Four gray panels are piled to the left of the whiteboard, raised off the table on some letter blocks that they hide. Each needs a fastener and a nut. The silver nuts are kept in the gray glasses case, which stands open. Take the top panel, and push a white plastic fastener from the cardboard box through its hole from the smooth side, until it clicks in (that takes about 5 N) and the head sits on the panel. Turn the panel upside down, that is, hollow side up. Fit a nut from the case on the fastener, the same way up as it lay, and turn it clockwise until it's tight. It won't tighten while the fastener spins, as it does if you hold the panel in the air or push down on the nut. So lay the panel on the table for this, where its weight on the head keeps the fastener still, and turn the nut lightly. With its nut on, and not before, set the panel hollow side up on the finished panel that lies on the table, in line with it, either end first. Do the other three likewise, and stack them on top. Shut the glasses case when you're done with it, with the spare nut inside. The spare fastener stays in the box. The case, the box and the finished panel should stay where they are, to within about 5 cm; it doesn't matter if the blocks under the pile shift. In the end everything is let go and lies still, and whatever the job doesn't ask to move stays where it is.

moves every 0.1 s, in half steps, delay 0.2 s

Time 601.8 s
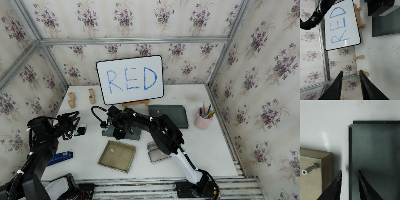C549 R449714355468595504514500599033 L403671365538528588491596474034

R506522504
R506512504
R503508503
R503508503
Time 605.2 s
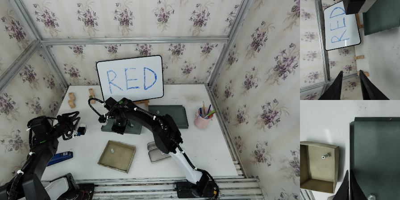C549 R452699355474596499514505599002 L403671365538528588491596474034

R553418523502492506499
R559426525503492507499
R566422528506490508499
R569418523509488511499
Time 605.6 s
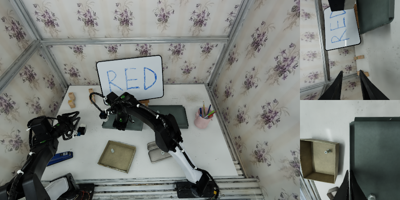C549 R456694358475597496514507599002 L403671365538528588491596474034

R574414516510484513499
R551410507511486515499
R551408508513486516499
R556414509513486516499
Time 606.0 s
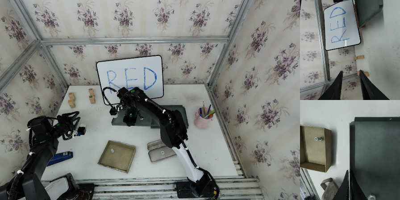C549 R468694364477597493512510599002 L403671365538528588491596474034

R570420507511486515499
R549420507512488517499
R554422509513490516499
R559426505513488516499
